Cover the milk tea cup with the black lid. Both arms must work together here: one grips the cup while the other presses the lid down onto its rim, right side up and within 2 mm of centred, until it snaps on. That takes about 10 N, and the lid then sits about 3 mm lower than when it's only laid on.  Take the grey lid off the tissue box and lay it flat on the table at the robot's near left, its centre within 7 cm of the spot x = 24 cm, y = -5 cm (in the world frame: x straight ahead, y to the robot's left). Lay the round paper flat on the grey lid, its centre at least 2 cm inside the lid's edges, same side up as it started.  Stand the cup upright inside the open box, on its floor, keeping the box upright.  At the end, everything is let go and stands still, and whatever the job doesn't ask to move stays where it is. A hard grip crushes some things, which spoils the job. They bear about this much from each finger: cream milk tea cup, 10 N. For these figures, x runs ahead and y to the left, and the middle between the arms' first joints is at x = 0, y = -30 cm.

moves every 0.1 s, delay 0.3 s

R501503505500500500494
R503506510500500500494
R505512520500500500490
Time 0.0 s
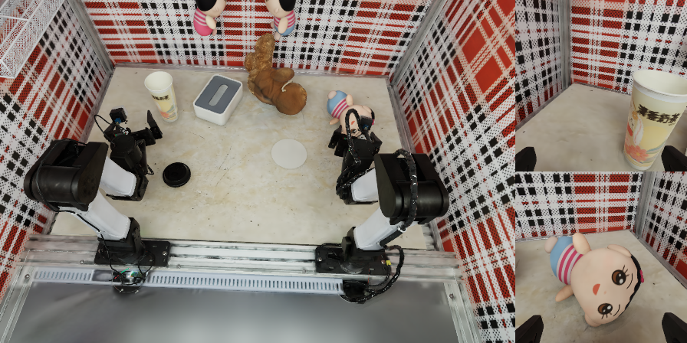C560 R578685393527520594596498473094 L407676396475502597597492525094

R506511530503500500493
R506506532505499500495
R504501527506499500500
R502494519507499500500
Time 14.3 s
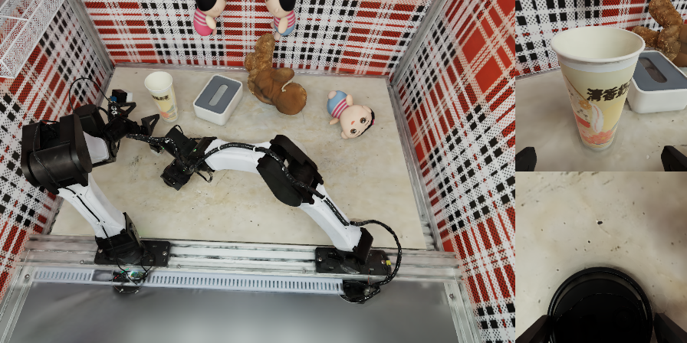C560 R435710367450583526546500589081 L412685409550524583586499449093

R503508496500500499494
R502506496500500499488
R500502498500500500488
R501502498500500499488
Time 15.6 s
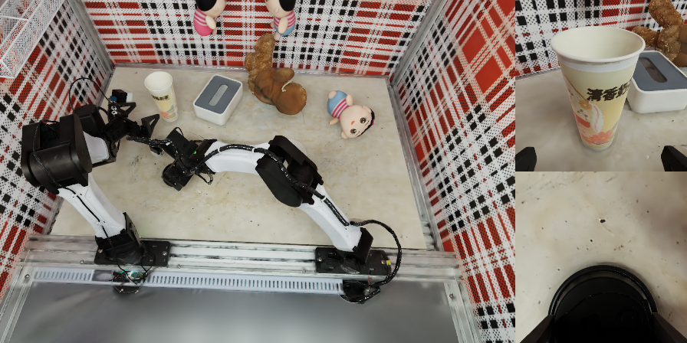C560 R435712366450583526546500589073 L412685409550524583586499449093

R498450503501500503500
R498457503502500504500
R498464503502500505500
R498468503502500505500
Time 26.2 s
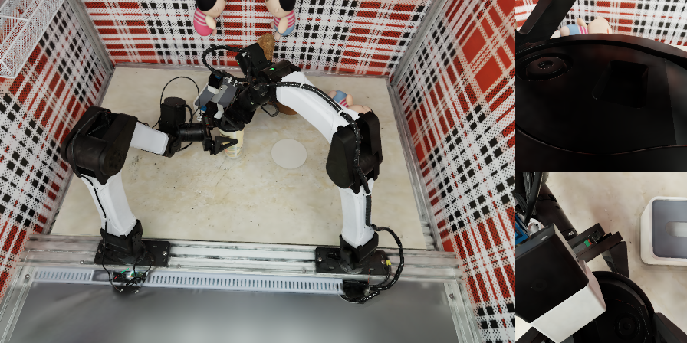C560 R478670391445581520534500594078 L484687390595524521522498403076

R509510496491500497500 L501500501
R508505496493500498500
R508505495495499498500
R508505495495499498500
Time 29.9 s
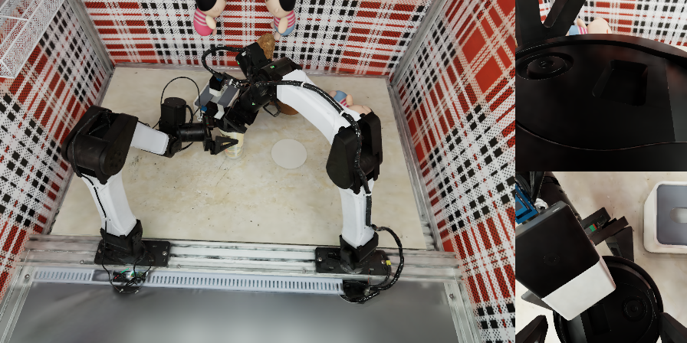C560 R481670389449585516534502594088 L484687390595523521522498403076

R561494492503514501500
R554510493504522499494 L499500500500500500516
R548524498505530497494 L499500500500500500516
R535537501504534495488 L500501499500500500509
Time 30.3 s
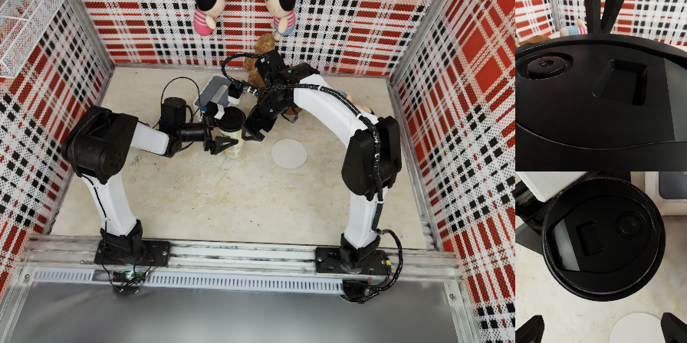C560 R498675383456589513539506592093 L484687390595523521522498402076

R527542506504535495488 L500502498
R511528514506529498488 L497501498
R500515519508523501488 L495500498
R490498523510514504488 L486499494
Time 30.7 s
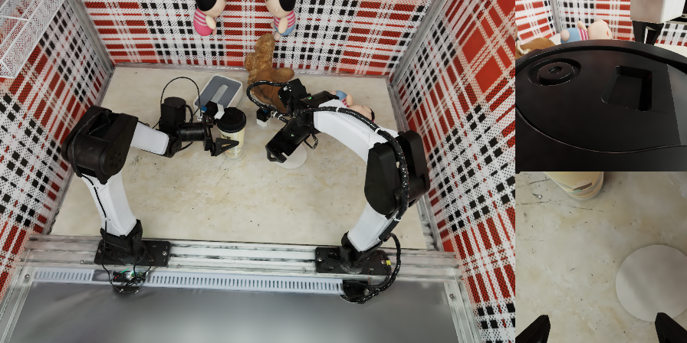C560 R518691374473595514562506578081 L484686390595523521522500402091

R487493521510509505488 L476497492
R487489517508505506488 L463496488497501500500
R487487514508503506488 L458495484496501500500
R487487513507502506488 L454496494489499499500
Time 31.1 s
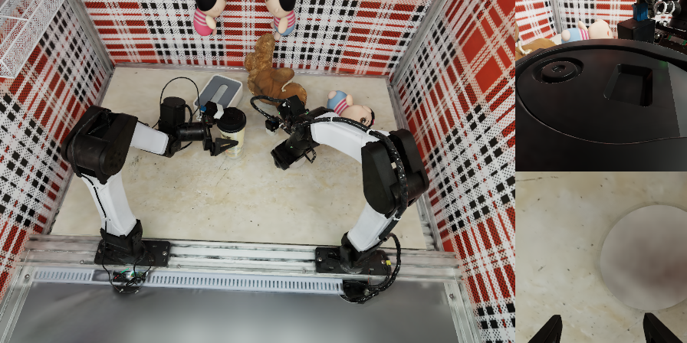C560 R523701374483597518576501565063 L482686391595523522523501403091

R487488513507502506488 L452498503482496498500
R489488511506501505491 L458497525471491497495
R491489509505501504495 L465494541464487495495
R494491506504500503500 L482499553457484495495
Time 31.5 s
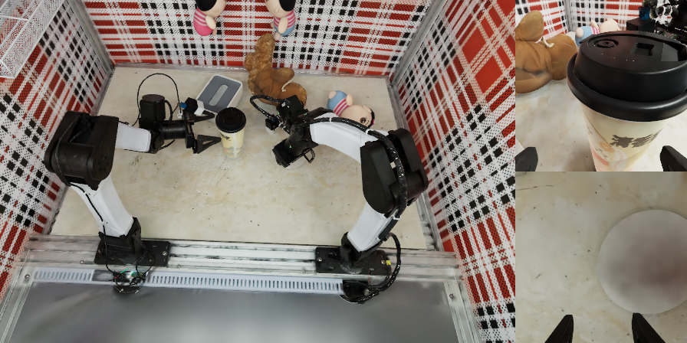C560 R522701375483596520578501563045 L468684392594524526528498404091

R496492505503500503500 L493510555450481495495
R498492503 L502520554447478498495
R499493502 L507523553447475500495
R500495501 L512527544450474503495
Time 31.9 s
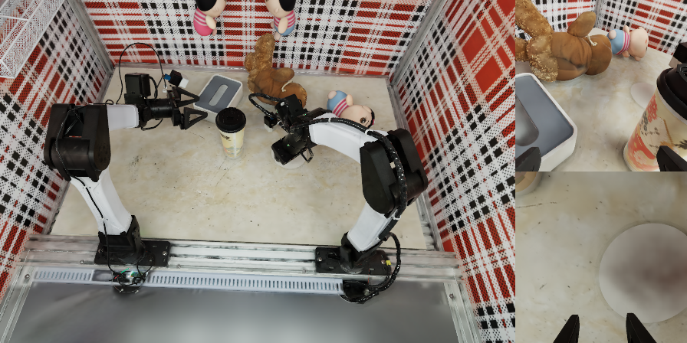C560 R520700377481595524579501562038 L458678410590528533540476411085

R500498501 L511531537451474505495
L505532522459477505495
L499531512466481505495
L495528499474486504495
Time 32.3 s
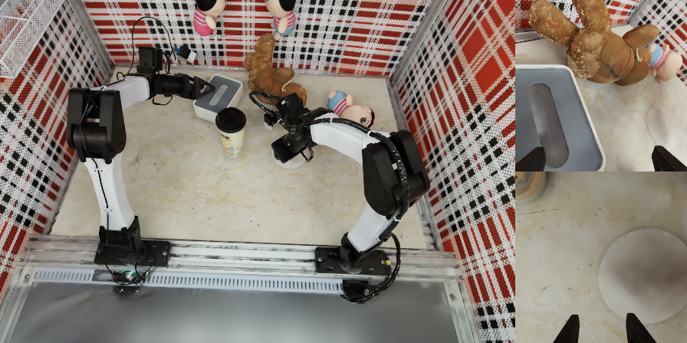C560 R520698377480594526579500562038 L462679430582543537556446437078

L496522496482491503495
L498517494488495502495
L500513495491497501495
L501511496493498501495
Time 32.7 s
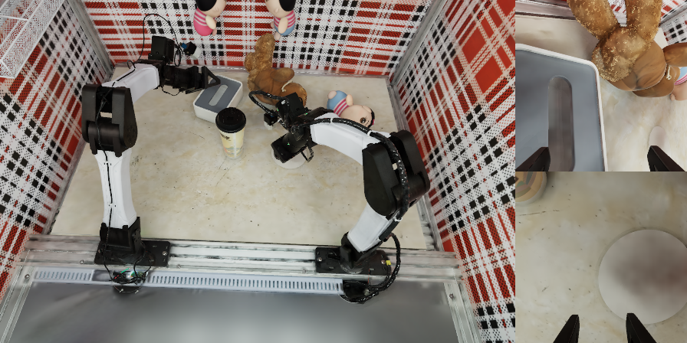C560 R520698378479594526579500562038 L463683436574556537567437462071

L501510496494498501495
L501509497495499500495
L500506498497499500495
L500503499498500500495
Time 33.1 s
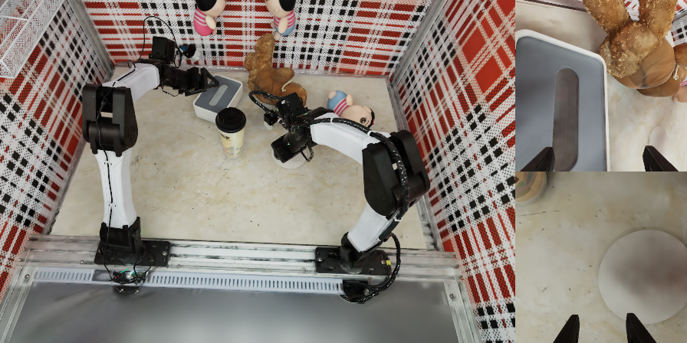C560 R519698378479594526579500562038 L463685435572559536569435467065

L499500500500500500495
L500499500500500500495
L500499500501500500495
L500499500501500500495
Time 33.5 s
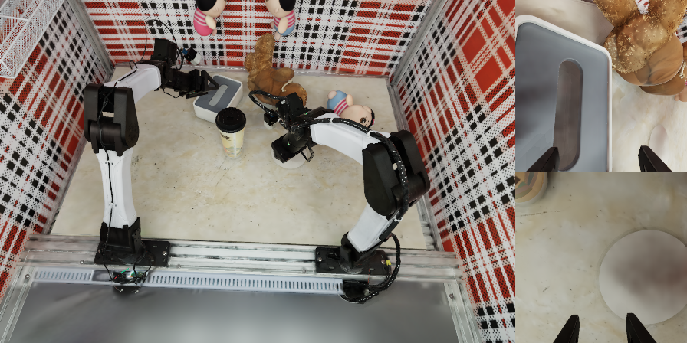C560 R519698378479594526579501562038 L463687435572561534570434471058

L500499500501500500495
L500499500501500500495
L500499500501500500495
L500499500501500500495
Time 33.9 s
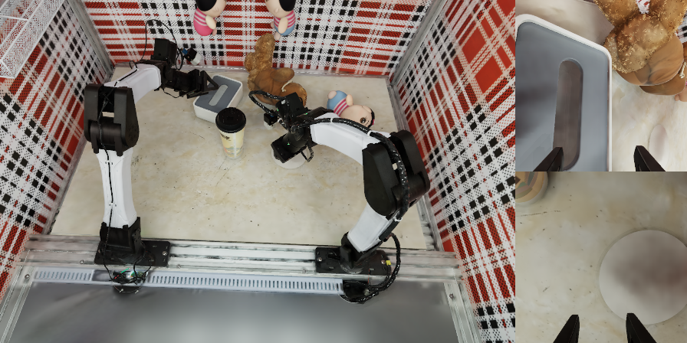C560 R519698378479594526579501562038 L463687435572561534570434471051

L500499500501500500495
L500499500500500500495
L500500499500500500495
L500500499500500500495
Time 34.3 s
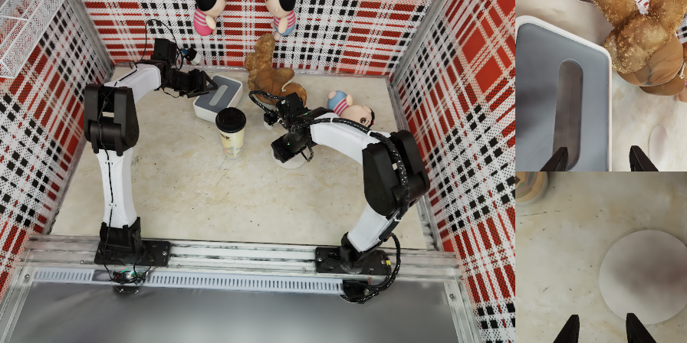C560 R519698378479594526579501562038 L463687435572561534570435470044

L500500499500500500495
L500499499500500500495
L500498500500500500495
L500498500500500500495
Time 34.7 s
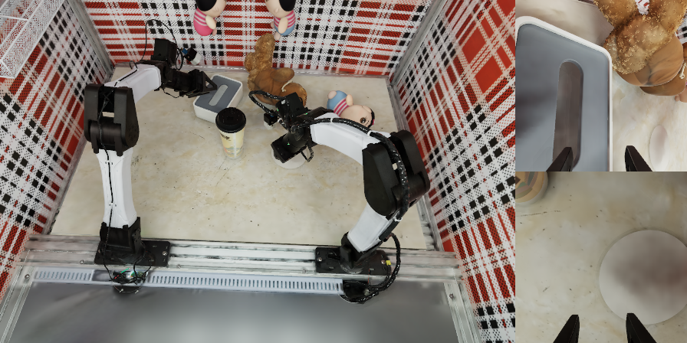C560 R519698378479594526579501562038 L463687435572561534570435470037

L500498500500500500495
L500498500500500500495
L500498500500500500495
L500498500500500500495
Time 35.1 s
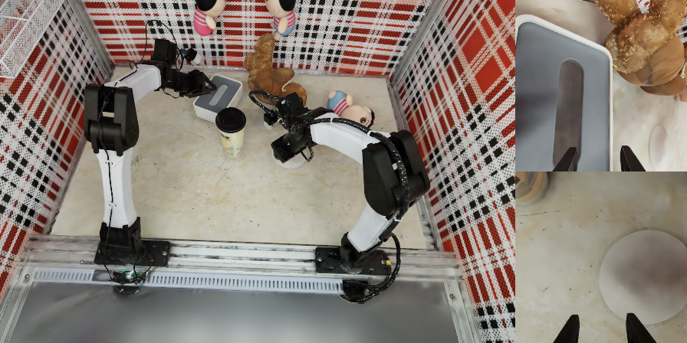C560 R519698378479594526579501562038 L463687435572561534570435470030

hold
hold
hold
hold
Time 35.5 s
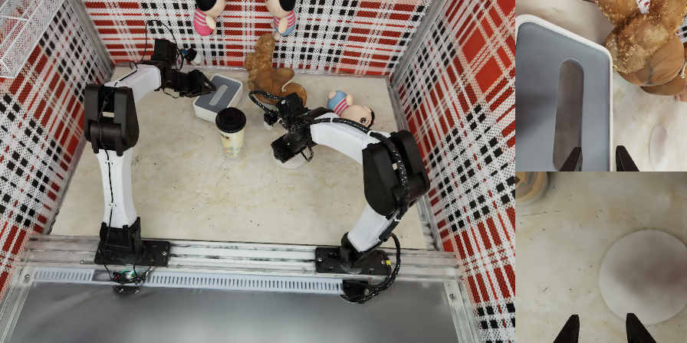C560 R519698378479594526579501562038 L463687435572561534570435470024

L502503501
L503507502
L508519505
L512531507
L515540509
L515548508498501500500
L514543509
L513534509
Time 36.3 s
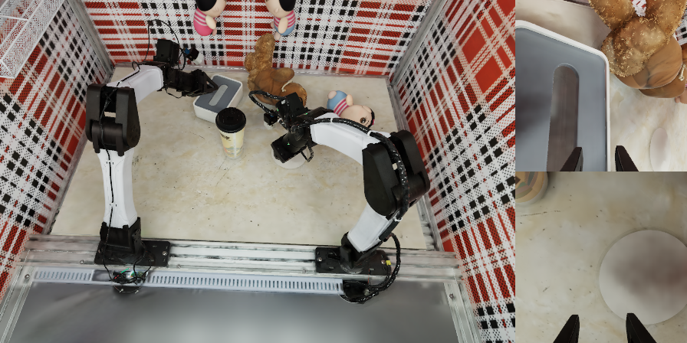C560 R519698378479594526579501562038 L466688436572560535569435469023

L511524510
L511518512
L507518509
L504519506
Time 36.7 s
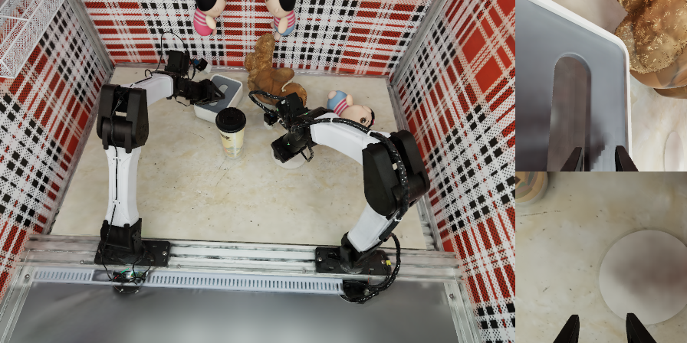C560 R519698378479594526579501562038 L470699437572561533569434470023

L502519503499499500494
L501519503499499501494
L501518502498500500489
L501517501498500500490
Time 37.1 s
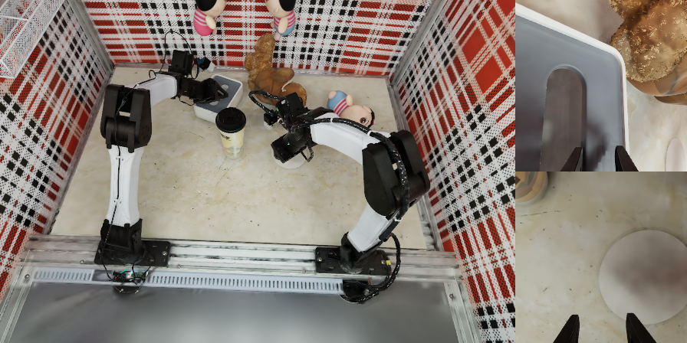C560 R519698378479594526579501562038 L472699439572560534569435469022

L501513501498500500492
L501510501499500500493
L501502501499501501495
L501494501499501501495
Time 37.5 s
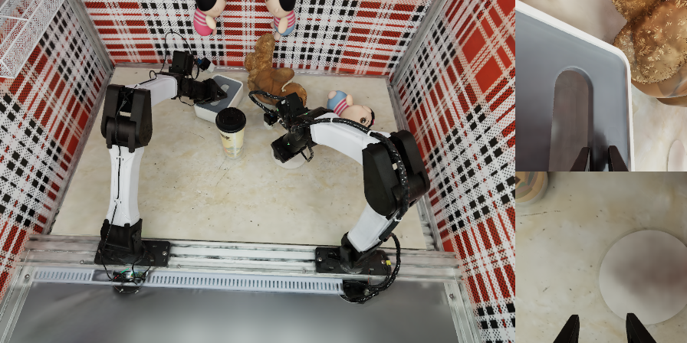C560 R519698378479594526579501562038 L472700439572560535569435469013

L500483500499501501504
L498473499
L497470498
L496468497
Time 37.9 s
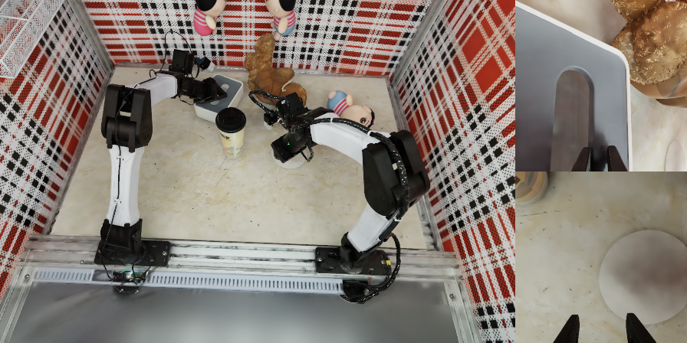C560 R519698378479594526579501562038 L472699439572561534569434471012

L496471498
L497473499504501499500
L498474501505501499500
L499474502506501499500
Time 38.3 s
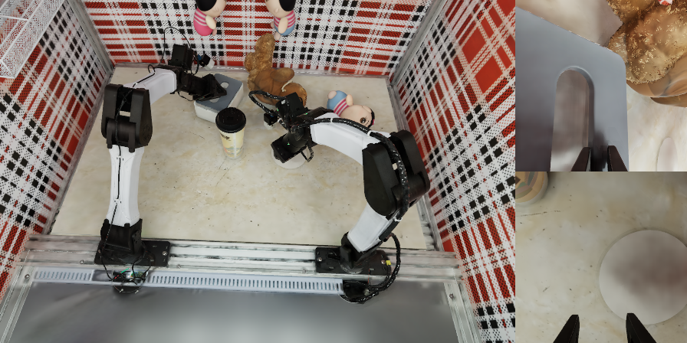C560 R519698378479594526579501562038 L472696438571563531570434473012

L499475502506501499500
L499475502506501499500
L500477502506501499500
L500485501504501499500
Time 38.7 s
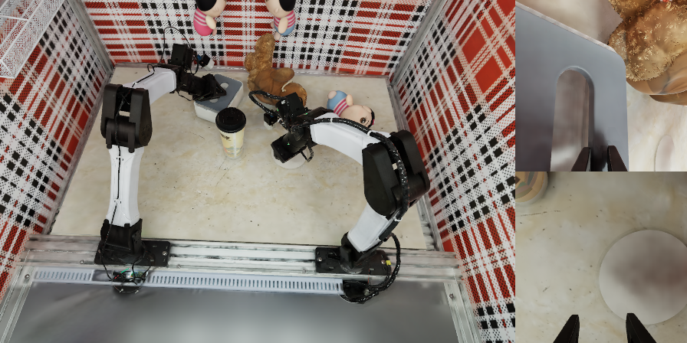C560 R519698378479594526579501562038 L472696438571563531570434474012

L500495501
L500502501
L500504501
L500504501
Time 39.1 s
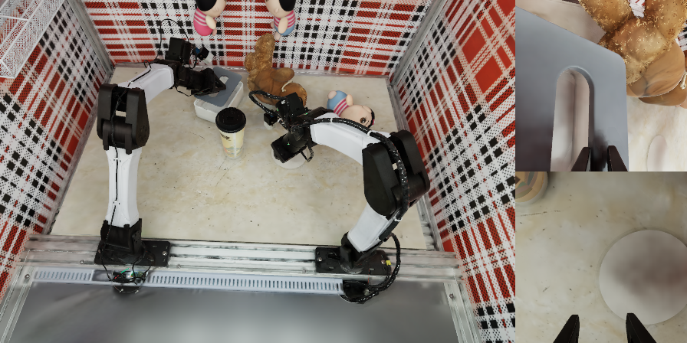C560 R519698378479594526579501562038 L472689438572561534570435470012

L499504501
L499504501
L499504501
L499504501
L500504501
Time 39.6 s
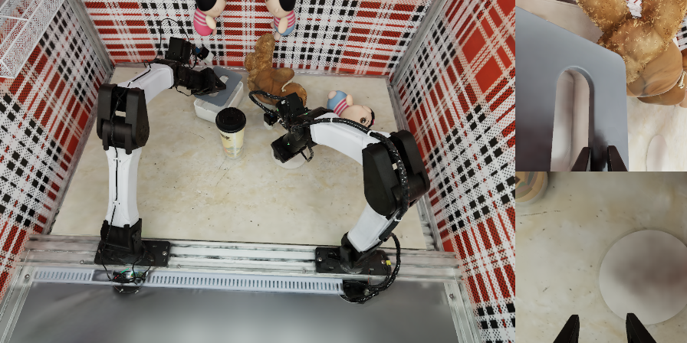C560 R519698378479594526579501562038 L472688438572561534569435469012

L500504501
L500504501
L500505500
L500506500
L500506500
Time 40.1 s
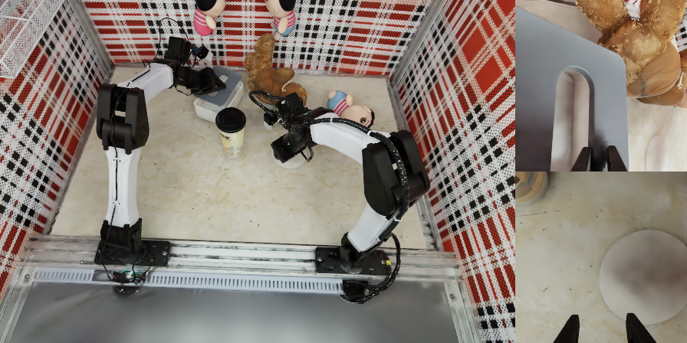C560 R519698378479594526579501562038 L472688438572560534569435469012

L500505500
L500503499
hold
hold
hold
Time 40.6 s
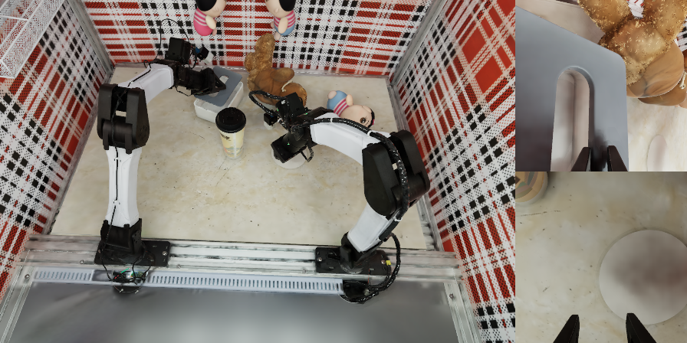C560 R519698378479594526579501562038 L472689439572560533569434469012

L496498492500501500509
L491496484500502500500
L481492463500504500500
L472480447501506500500
L468468436505507499500
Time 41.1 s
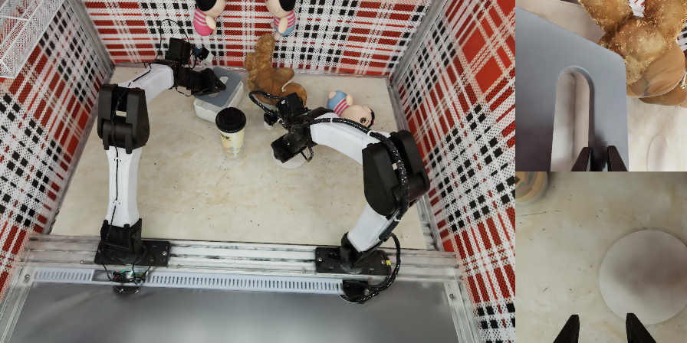C560 R519698378479594526579501562038 L472690438572561533569434470012

L468464433508507498500
L470477426507506498500
L472490424505505498500
L473502424504504499500
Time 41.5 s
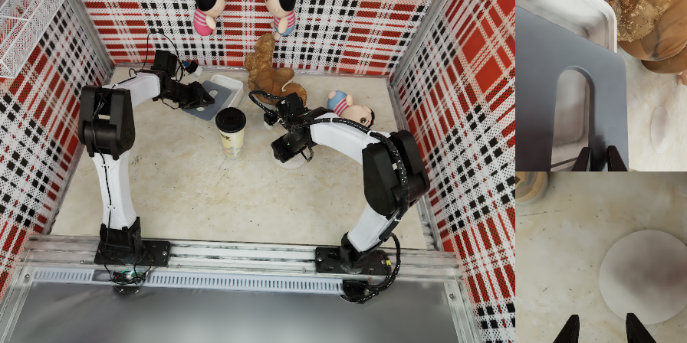C560 R519698378479594526579501562038 L461691422573563528569433471012

L474507426505503499500
L476512427505501499500
L478516427505501499500
L481521428504501500500
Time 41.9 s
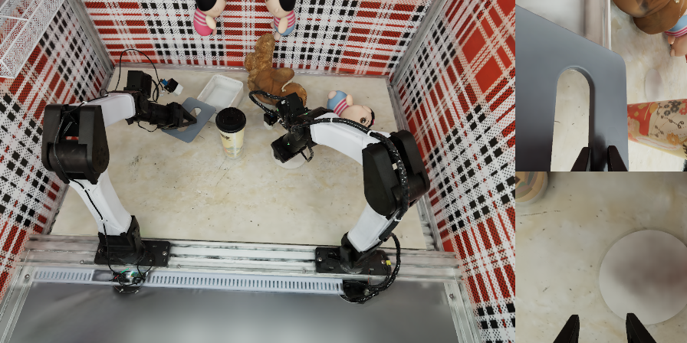C560 R519698378479594526579501562038 L449690398574561528567433469012

L482526429504501500500
L487529437504501500500
L490532445503502500500
L497528464503504500500
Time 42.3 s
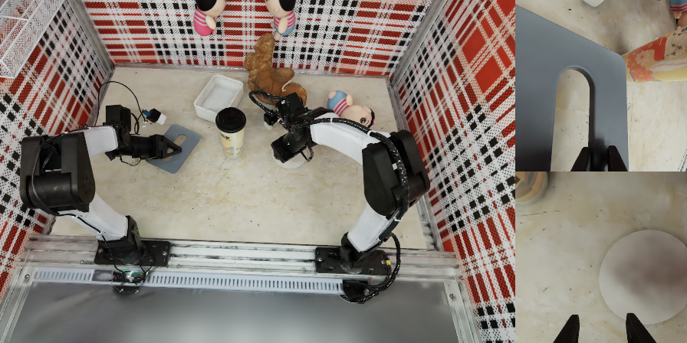C560 R519698378479594526579501562038 L439698375573561531568433470012

L500524478504504500500
L504516489504504499500
L504511492502503499500
L504504494501502498514
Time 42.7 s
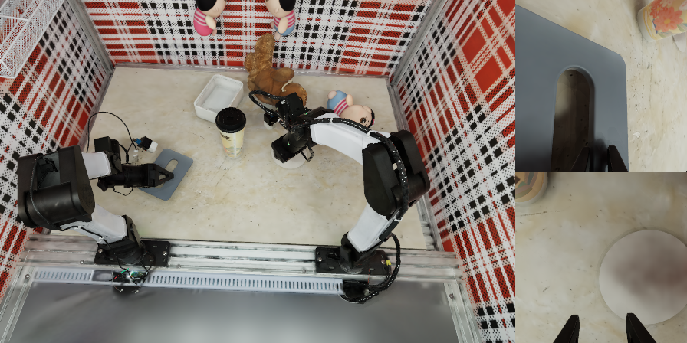C560 R519698378479594526579501562038 L434708360572561533569434471012

L504501494500501498510
L503499491
L499499488
L496493486498501499500
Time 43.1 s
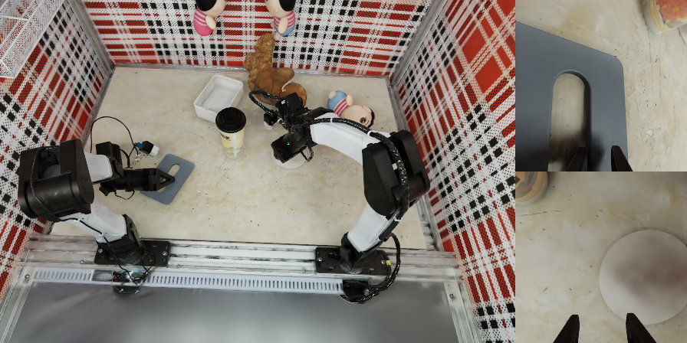C560 R519698378479594526579501562038 L434711360573560533569436467020

L493485484498502498500
L503476493506507498507
L514469500512512498507
L532468509521518497525
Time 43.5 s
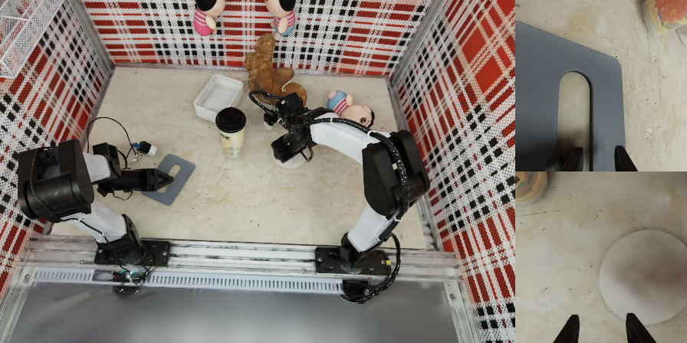C560 R519698378479594526579501562038 L432710359572560535569436466023

L543467518527521497521
L547468525531520497531
L544467530534517497521
L541467531534514497528
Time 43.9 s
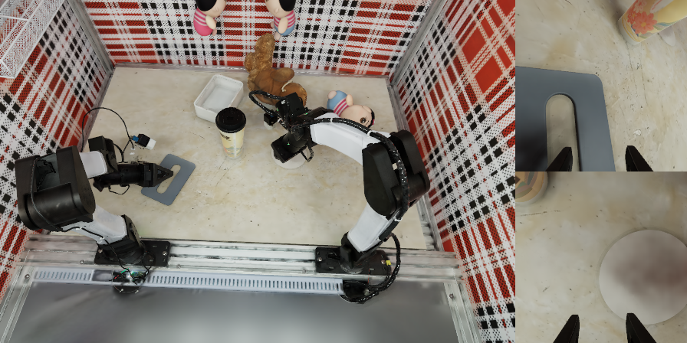C560 R519698378479594526579501562038 L435703362576555535565443449044

L539468530534513497518
L538471529533511497516
L537473529533510497507
L529476523528507498500
